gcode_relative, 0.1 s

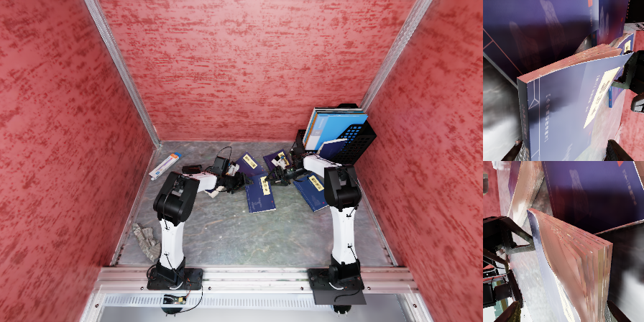R 416 -88 63, -8 83 -55, 16 -54 -83, 59. L 394 27 60, 16 -80 -58, 2 -59 81, 59. Camera -119 62 883, 63 -1 -78, 0 -100 1

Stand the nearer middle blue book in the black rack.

T1 G91 G1 X3.2 Y-1.7 Z-6.1 A-0.4 B0.4 C-0.3 S59.7
T2 G91 G1 X2.1 Y2.3 Z-7.1 A0.6 B0.8 C0.6 S59.6
